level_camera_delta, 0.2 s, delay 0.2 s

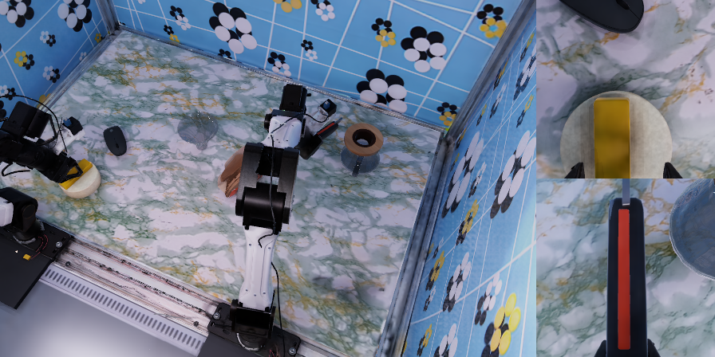R 113 937 698, 39 83 39, 64 6 -76, 20. L -499 927 615, 26 91 33, 81 -2 -59, 51. Camera 1011, 0 85 53, 100 0 0

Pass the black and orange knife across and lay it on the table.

R466427486513482512488 L543478506486490494501
